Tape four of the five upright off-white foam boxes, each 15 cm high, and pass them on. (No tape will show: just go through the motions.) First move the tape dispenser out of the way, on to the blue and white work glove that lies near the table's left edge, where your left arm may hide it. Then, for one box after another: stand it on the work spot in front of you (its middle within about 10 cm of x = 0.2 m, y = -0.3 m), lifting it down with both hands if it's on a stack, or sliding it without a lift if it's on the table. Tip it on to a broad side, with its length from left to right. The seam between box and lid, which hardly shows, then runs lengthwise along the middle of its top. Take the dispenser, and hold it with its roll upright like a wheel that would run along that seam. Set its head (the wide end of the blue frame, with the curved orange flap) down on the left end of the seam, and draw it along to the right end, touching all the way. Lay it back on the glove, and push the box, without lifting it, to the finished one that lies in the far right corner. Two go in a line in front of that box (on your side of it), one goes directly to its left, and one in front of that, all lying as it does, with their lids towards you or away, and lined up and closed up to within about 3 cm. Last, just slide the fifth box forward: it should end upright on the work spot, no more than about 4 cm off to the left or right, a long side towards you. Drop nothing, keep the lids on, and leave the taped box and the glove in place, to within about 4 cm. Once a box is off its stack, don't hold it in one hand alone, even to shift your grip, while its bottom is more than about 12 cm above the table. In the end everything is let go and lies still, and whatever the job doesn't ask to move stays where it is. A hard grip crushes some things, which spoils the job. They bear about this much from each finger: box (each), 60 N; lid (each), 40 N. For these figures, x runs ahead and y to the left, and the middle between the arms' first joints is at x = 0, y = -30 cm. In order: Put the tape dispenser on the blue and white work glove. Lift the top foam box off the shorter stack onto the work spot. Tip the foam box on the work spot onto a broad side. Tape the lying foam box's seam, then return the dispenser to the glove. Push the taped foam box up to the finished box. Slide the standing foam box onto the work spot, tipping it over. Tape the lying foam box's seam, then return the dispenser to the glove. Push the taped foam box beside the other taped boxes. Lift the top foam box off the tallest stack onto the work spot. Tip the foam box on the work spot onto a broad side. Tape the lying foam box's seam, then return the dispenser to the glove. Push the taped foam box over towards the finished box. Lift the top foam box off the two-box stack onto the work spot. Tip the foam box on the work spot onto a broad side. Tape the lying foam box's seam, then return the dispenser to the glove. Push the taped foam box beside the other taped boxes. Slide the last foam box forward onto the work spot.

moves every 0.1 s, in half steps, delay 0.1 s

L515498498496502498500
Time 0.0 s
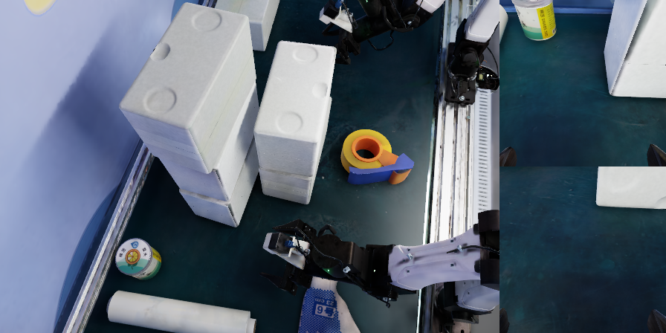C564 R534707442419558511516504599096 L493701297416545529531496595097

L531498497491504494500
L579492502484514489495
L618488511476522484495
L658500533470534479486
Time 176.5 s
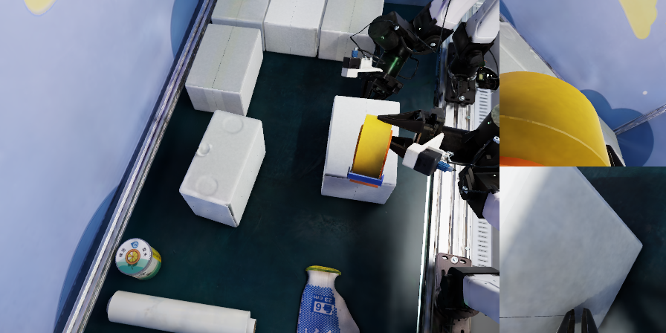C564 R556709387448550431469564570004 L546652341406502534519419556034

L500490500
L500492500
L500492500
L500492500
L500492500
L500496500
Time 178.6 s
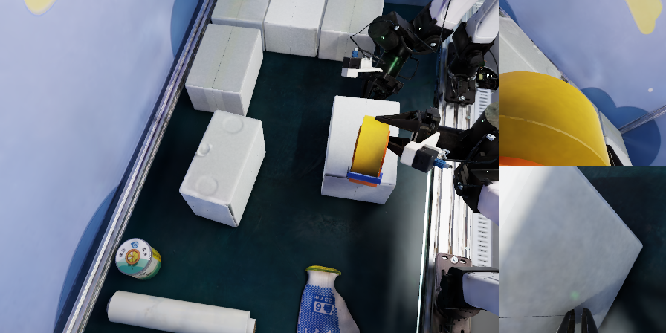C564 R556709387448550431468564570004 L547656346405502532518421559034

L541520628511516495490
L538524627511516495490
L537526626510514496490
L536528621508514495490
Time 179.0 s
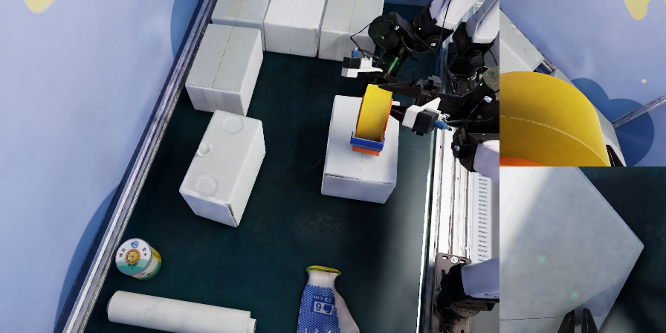C564 R556709387448550431469564570004 L551656364406502534519420557034

L536530621507512496490
L538532620504512495490
L533536609501510497490
L529538595496508498490
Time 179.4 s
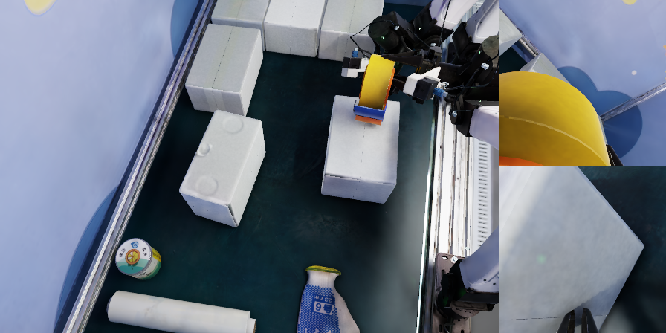C564 R556709387448550431469564570004 L555656382407501536519417553034

L520538561494508499490
L515540535494508499490
L511540517494508499490
L510540515494508499490
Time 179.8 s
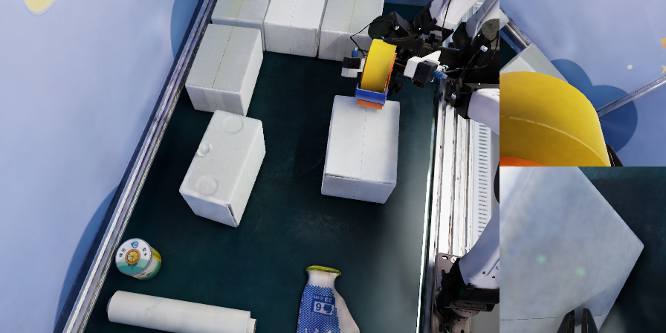C564 R556709387448550431469564570004 L557656390407501536519417552034

L510540515493508500490
L511540517493508500490
L510538515493508500490
L510536515493506500490
L509536514494506499490
L509536514494506499490
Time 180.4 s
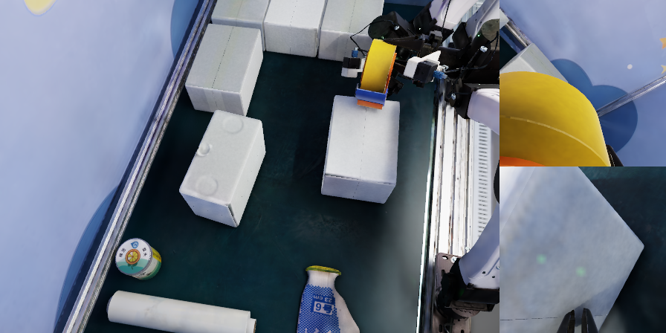C564 R556709387448550431469564570004 L557656390407501536520417552034

L509536514494506499490
L509536514494506499490
L505512504494504499490
L500488496494500502490
L475458483490500504490
L452430469487498506490
R503500512 L409422453480500513490
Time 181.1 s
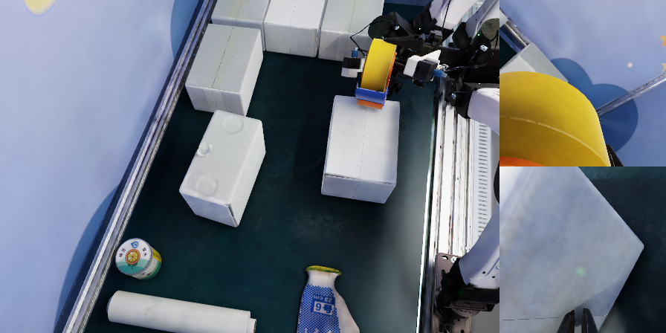C564 R556709387448550431469564570004 L557656391407501538521418554034

R506500525 L370418433477500517490
R515500528505502497500 L345430404472498520490
R521504529510506494500 L344446391468500520490
R543508527524510482500 L362466379467500511490
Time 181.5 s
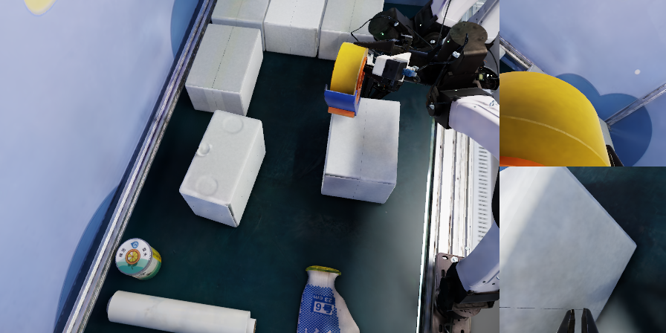C564 R556707389447550431467563570004 L537650382407501537524426563034

R561518533537518472500 L377478372469500503490
R587528537549526457500 L396498362469496489490
R606538537556528446500 L407518353470494479490
R621540542561534436512 L425542347469488463490
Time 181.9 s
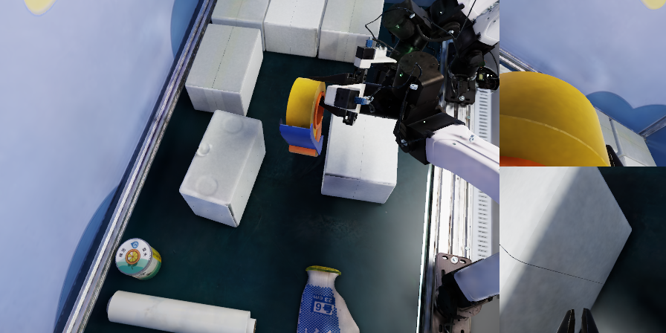C564 R564704391447561441472553580004 L515651362406510534521437575034

R625534549566540432512 L437562341470484453490
R605524550561544440529 L459578334469482439490
R585518555557546452523 L474582327468480430490
R556512555551548465534 L497576327471480424490
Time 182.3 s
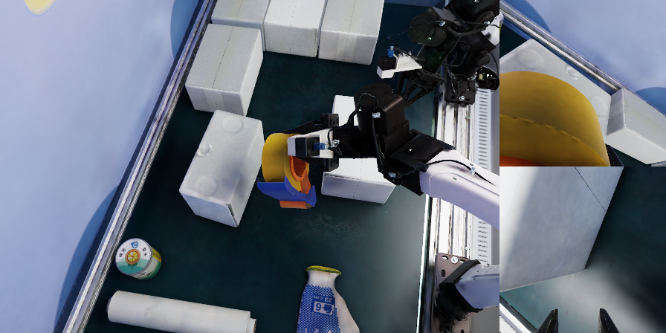C564 R580705389461583461487537592032 L503663337411540522498448585034

R535502549545546478523 L512560332476480421490
R518496540542544488534 L532552340481482417490
R509488532537542495522 L544550345484484415490
R499484529537542503526 L551564352488486410490
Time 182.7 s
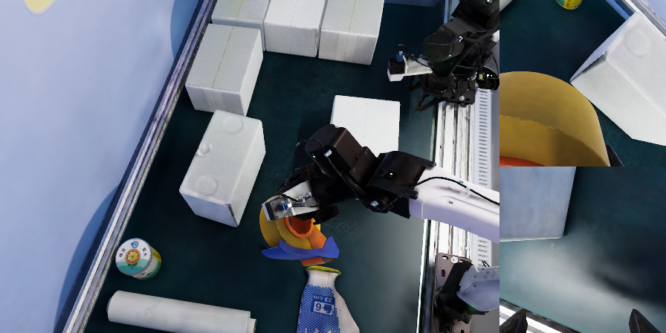C564 R588706391469593481502520598075 L502675312434575506467464587034

R491482527536542508515 L559580357492488405490
R484482531532542510508 L563590363497488412490
R476478534530540514500 L564590372501486419490
R479482534525532513500 L560580396501488438490
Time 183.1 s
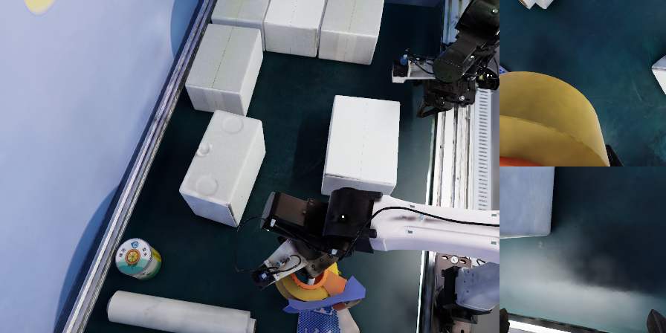C564 R589705391469595498514507599096 L506689289475597500443485581034

R483484532521522511500 L549570417499490453490
R488488529515516509500 L539558445496496472490
R488488526514512508500 L533558463494500483490
R489488524513510506500 L529554475493502488490
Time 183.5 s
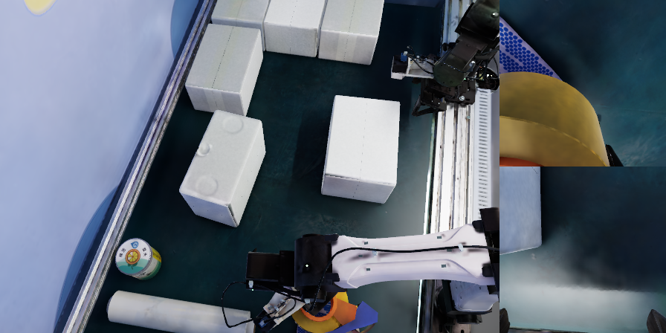C564 R587704392467594504522504597096 L511701278497600502434496575034

R489488521513508506500 L519546478493504493490
R490490518510506505500 L512528478493504497490
R492494514508504505500 L509514477492504498490
R496498512507504503500 L514504477491502496490
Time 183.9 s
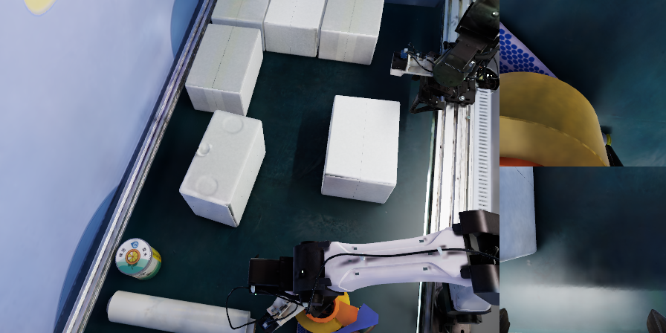C564 R586703393465593508525501597096 L512708278500600503435497576034

R499500506 L517502478491502496490
L521502477491502494490
L521502477491502494490
L521500477490502492490
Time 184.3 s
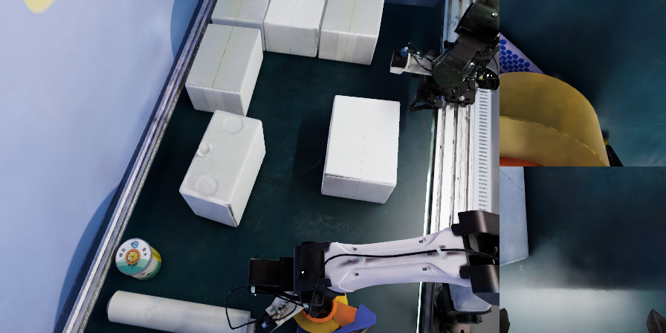C564 R586703395464593511526498596096 L511709278499600504435496576034

L521500477491502494490
L517498482491502494490
L513496487492500495490
L507494493
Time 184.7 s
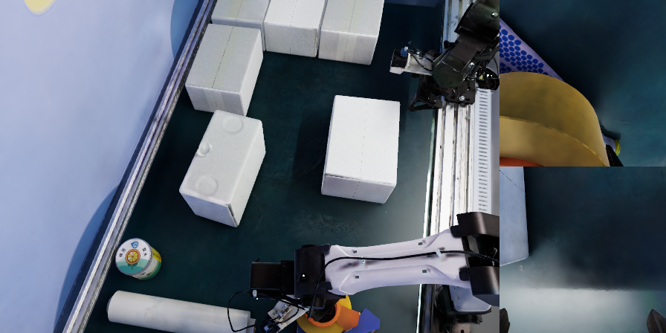C564 R586703395464593511527498596096 L513709276501600501435500576034

L502494496
L500494500
L498494501
L497494502
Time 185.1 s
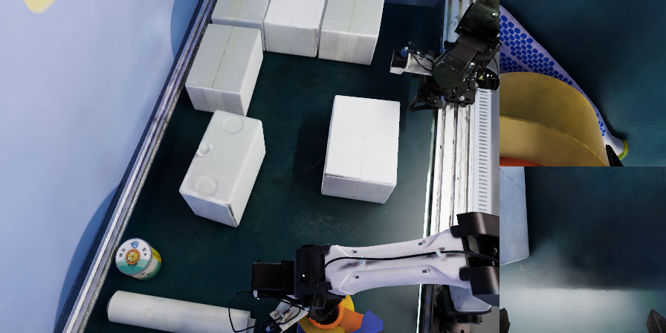C564 R586703395464593511526498596096 L514709275503600499435503576034

L497494502
L497494502
L497496502
L497498502
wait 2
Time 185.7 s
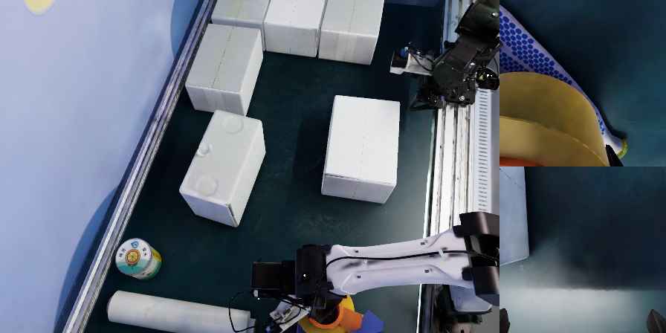C564 R586703395464593511526498596096 L514709275502600499435502576034

L498510501
L498520501
L498528501
L498532501
L497526499
L496522500
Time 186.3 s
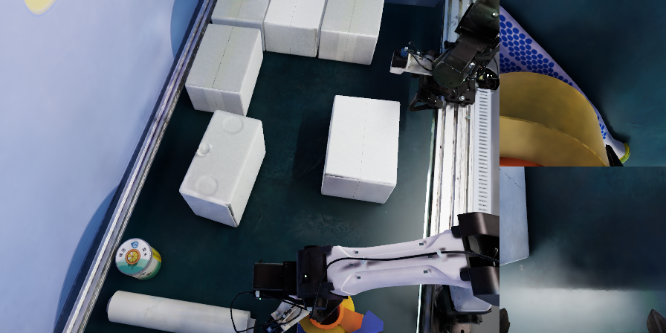C564 R586703395464593511526498596096 L514710275502600499435502576034

L496518500502500499527
L498518501502500499527
L501518502501500497519
L499518503
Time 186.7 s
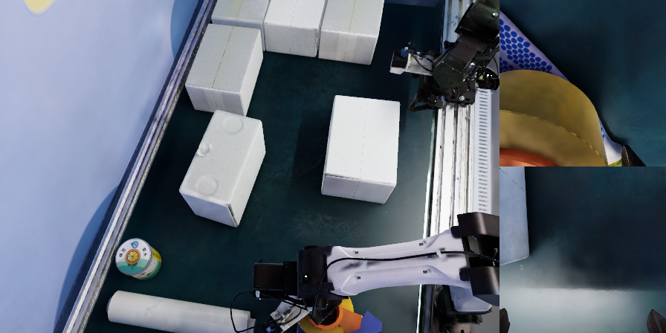C564 R586703395464593511526498596096 L514711275501600499435501576059

L501518502
L501516502
L501494502
L501466502
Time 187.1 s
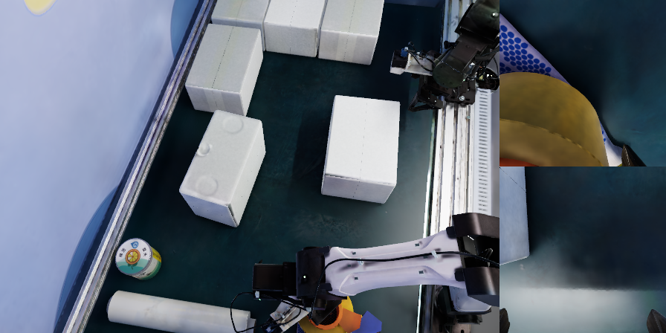C564 R586703395464593511526499596096 L514712275501600499435502576059

L499430503503502501500
L498400504
L505402518503520505500
L518418532504538507500
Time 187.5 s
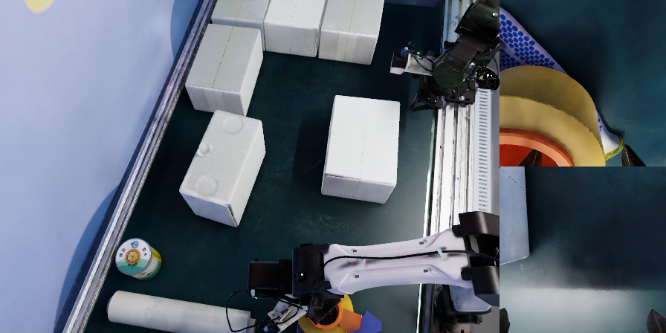C564 R586703395464593511526499596096 L513706275502600499436502576059

L537440548506562506500
L541452562508582505500
L542460566510592508500
L543468568510598508500
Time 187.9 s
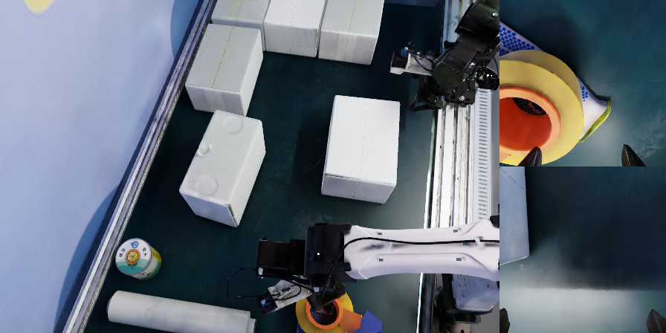C564 R586703395464593511526499596096 L515697282497600500459499591059

L544476567511600510500
L541480569512602511500
L540484567513602513510
L535488570516602514510
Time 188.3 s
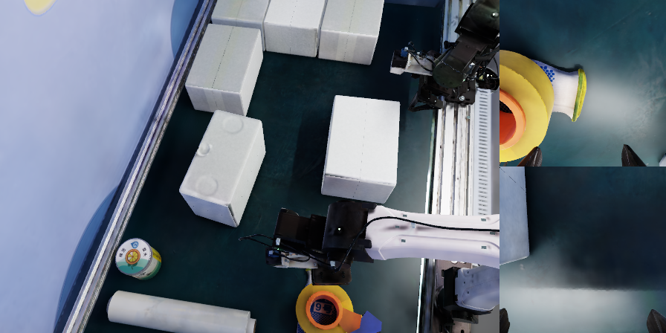C564 R586703395464593511526499596096 L522696291496600505506496600061

L533490571518602517513
L531492572521602518508
L531494572523602521513
L533494574526602522509
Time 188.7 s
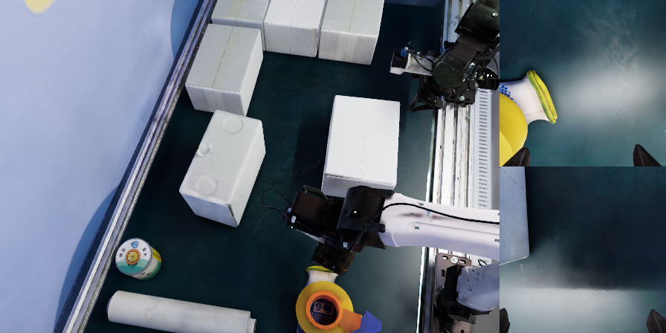C564 R586703395464593511526499596096 L528697300497599512552492585078

L534496576526602522511
L534496576527602521507
L534498576528602522508
L536500576530602521505
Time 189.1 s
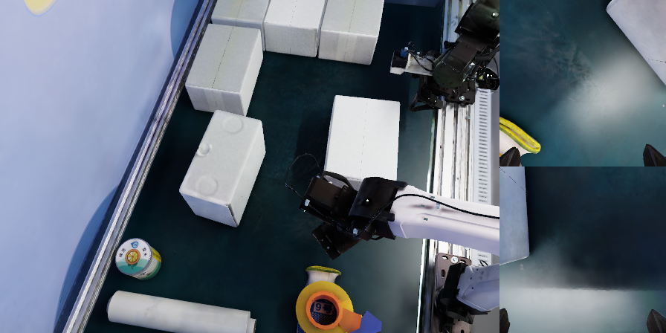C564 R586703395464593511526499596096 L534699309499598520586490550092

L535502575530598521500
L533502574530594521500
L524502565528580518500
L519502557523568514500
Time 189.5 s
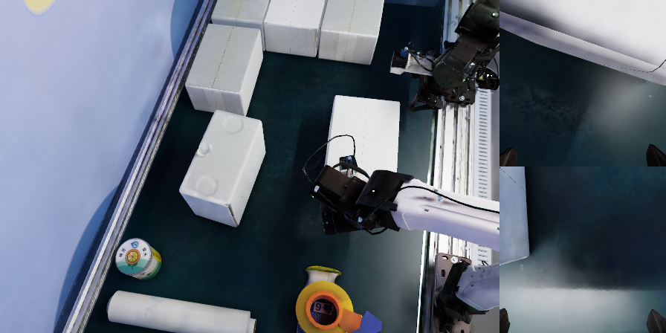C564 R586703395464593511526499596096 L540702317504596528600494506096

L512500542520548509500
L510498531515532505500
L508494524513520501500
L508492521512514500500
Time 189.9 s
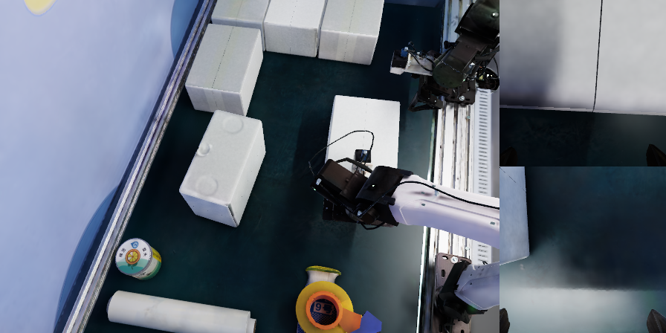C564 R586703395464593511526499596096 L541704321506595531599499485096

L507492519511510498500
L507492519511508498500
L507492519511508498500
L507492515511506498500
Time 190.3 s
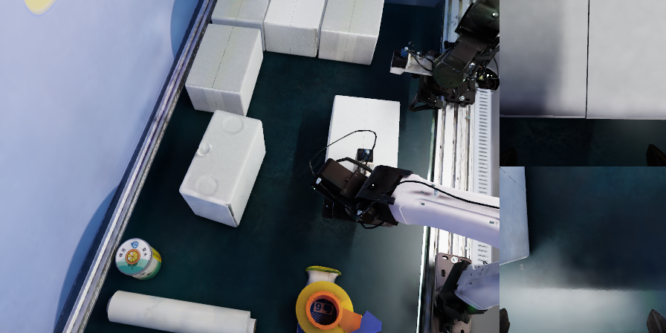C564 R586703395464593511526499596096 L542704322506594532598500481096

L504494510506504498500
L502496506
L499496503
hold
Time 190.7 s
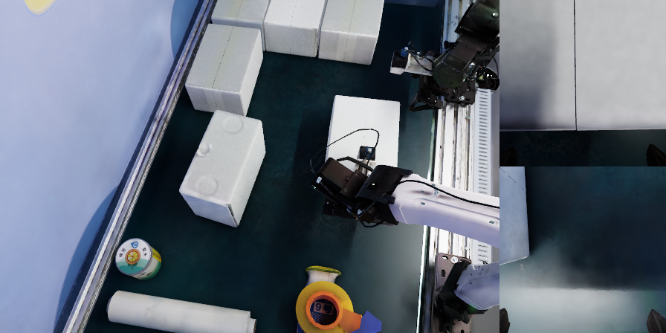C564 R586703395464593511526499596096 L542703324508593535598499479096

hold
hold
L502498515
L505498530501498502500
L513498562503494501500
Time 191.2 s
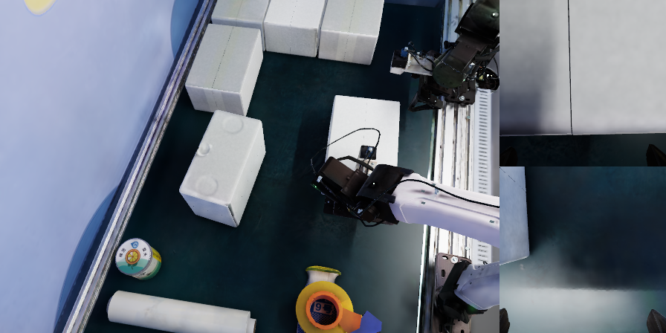C564 R586703395464593511526499596096 L543703325509593535597499478096

L515496587506488501500
L514496609510482501500
L510494621514480500500
L504492642519484500500
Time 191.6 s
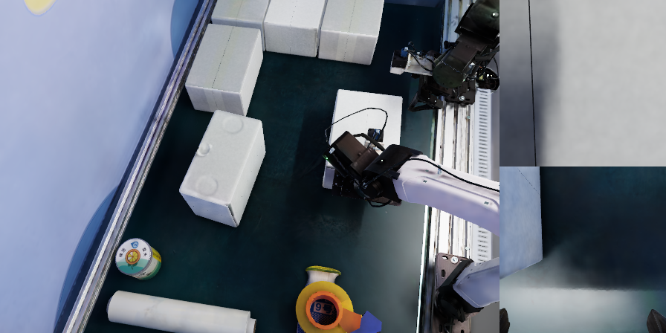C564 R586703395464593511526499596096 L549704336511593535597497478096

L496488659524488501500
L488484661527496502500
L485480656528500503500
L483478634528504503500
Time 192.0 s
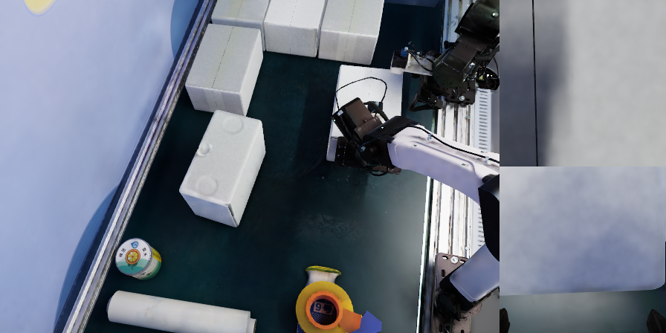C564 R586703395464593511526499596096 L552706356513591538597496478096

L487478615525506503500
L488478583522504501500
L490480563517504501500
L493482545515502502500
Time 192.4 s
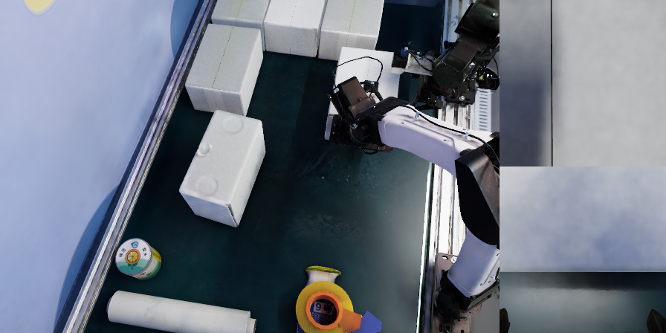C564 R586703395464593511526499596096 L551706369514589544597497475096

L494482535514500503500
L493484530514500503500
L493484530514500503500
L493484530514500503500
L493484530513500501500
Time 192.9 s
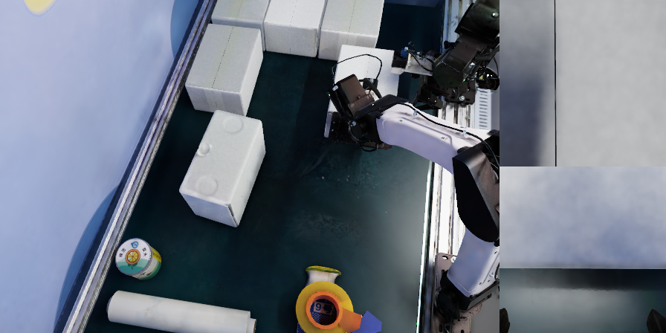C564 R586703395464593511526499596096 L551706370515588544597497474096

L494484528513500501500
L495486522510500501500
L495490515506500501500
L496494509
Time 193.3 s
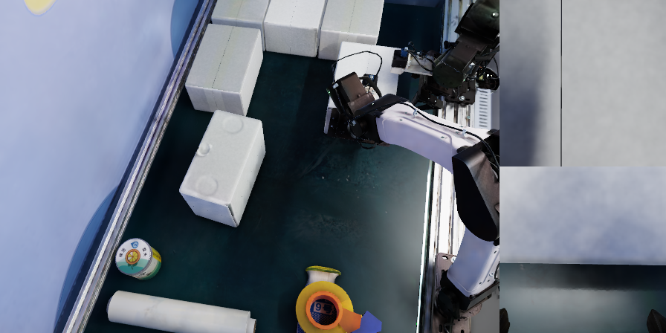C564 R586703395464593511526499596096 L550704373514586548596499474096

hold
hold
L501504494
L501504494
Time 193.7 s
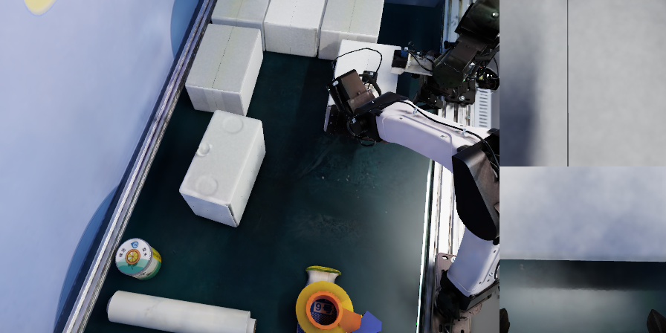C564 R586703395465593511526499597096 L550703375514586550596500473096

L501504494
L501504494
L501504494
L501504494
L501504494
L501504494
L501504494
L501504494
L501504494
L501504494
L501504494
R488500503 L495492473
R474500507 L491482451
R447500514 L483464409
R424496517 L477442377
R402494517496494505500 L479442392
R391494514495490508500 L492456424
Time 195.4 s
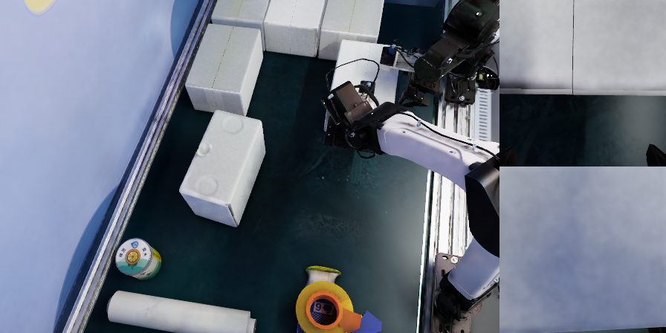C564 R579704399467593514530496595096 L546699363513586550597499477096

R374494513496492509500 L510486456499508498500
R353490515498498515500 L519504469495508496500
R334486515498504520500 L516504476496506498500
R325482518498510523500 L510496482
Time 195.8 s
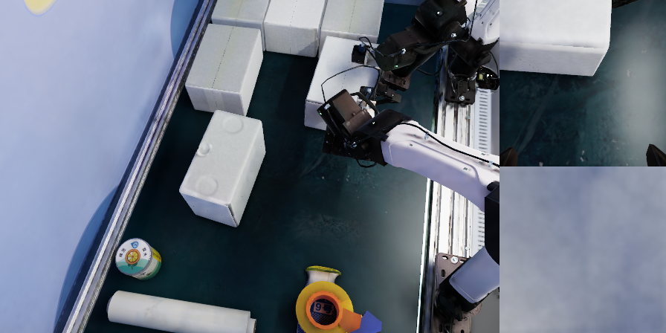C564 R564705403470594515532495595096 L545695358513586550597499476096

R329482530498504523500 L507496484
R337482541499496524500 L507496484
R361484545499486522500 L508496486
R379484541500480519500 L504494491
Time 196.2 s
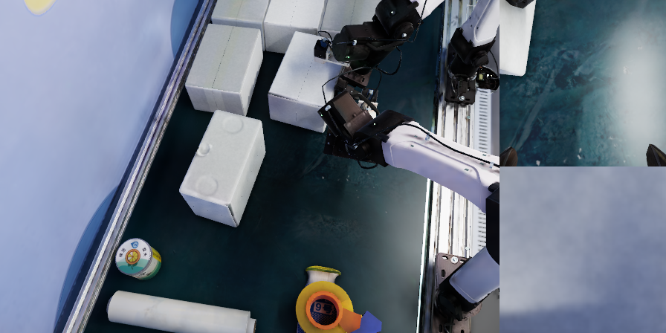C564 R541705409467593516536496593096 L546696357514586549597499474096

R402484529499478517500 L500496496
R418484521499480517500
R438484511499484517500
R451484505498488515500
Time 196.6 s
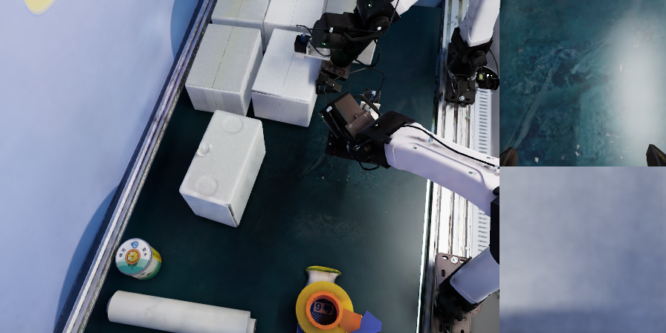C564 R531705414465592514529497596096 L547695356514586549596499473096

R458484501498492515500
R461484498498494515500
R461484498498496515500
R461486498498496515500
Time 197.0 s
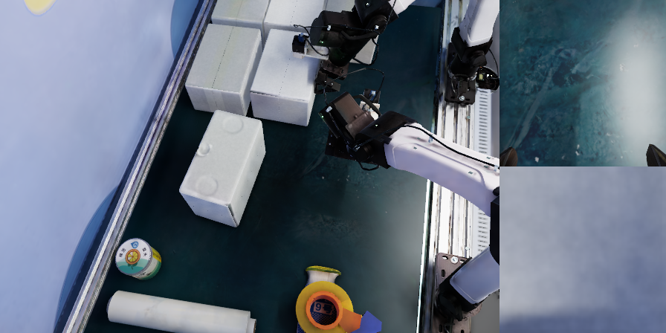C564 R530705414464592513527496596096 L547695356514586549596499473096

R466486498497498514500
R470486498497498514500
R480488498496500509500
R488492500499500506500
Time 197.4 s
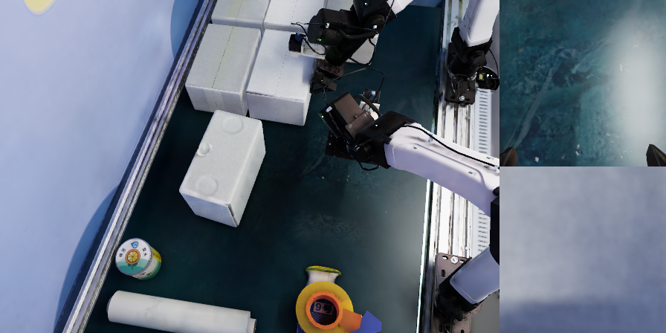C564 R527704414460591512525499597096 L547695356514586549596499473096

R496496500
hold
hold
hold
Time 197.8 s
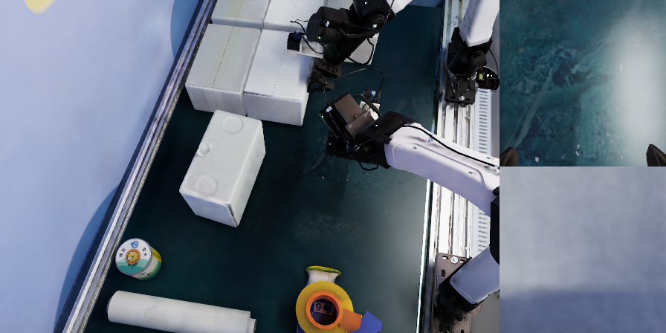C564 R525703414458590511525500597096 L547695356514586549596499473096

hold
R523490495 L497500499
R542480488
R554458466498500497500 L474488488504490495500
R566440447494500494500 L450476477507482493500
R559432429487500491500 L410446455516468488500
R546426426482504490500 L385420442523460483500
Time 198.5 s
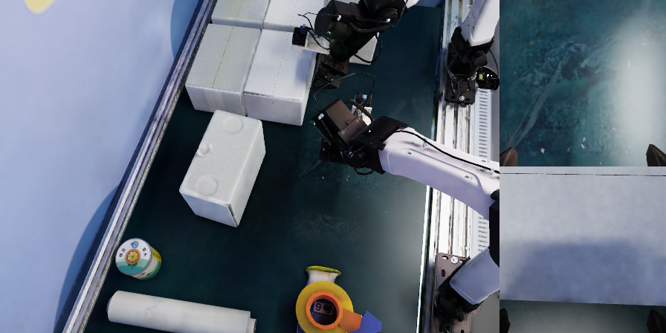C564 R527695408452587508523504597096 L541694353513585551598497480096

R513430438476508496500 L376396434530456484500
R492438446471510499500 L382386433534456483500
R466454453468510501500 L392390431536458482500
R446468451467508500500 L394394430537458479500
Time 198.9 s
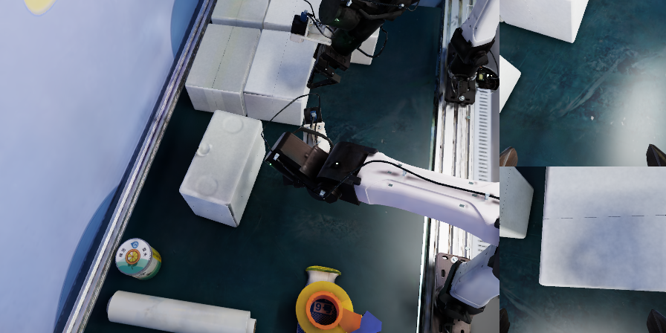C564 R522679398444583498524518595096 L518680341501576565599493507096

R428488446467508497500 L390406427537460477500
R416494442466508498500 L385422426537460472500
R409500434465508496500 L379452425538462467500
R407504428462506496500 L375468425539462461500
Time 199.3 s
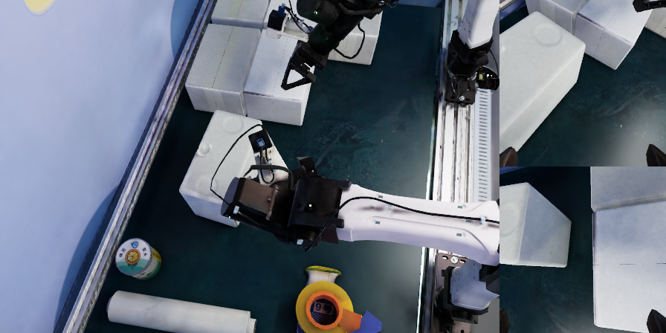C564 R506672390439578487526535590096 L496664326486563577594483531096

R416520427463506490500 L379498439542468457500
R429534429464504487500 L385522452542474454500
R446546444468502487500 L408548478539482454500
R458552453471502488500 L423560494538488455500
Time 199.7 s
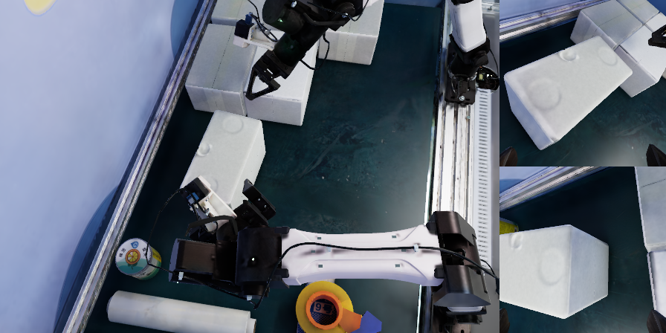C564 R488671381435573477528551581096 L474665314480551584581460543096

R470550467475500490500 L445560511534494460500
R473542477479500492500 L455552519529498467500
R480540480482498495500 L471544525523500476500
R482538483488500496500 L482538528520500483500
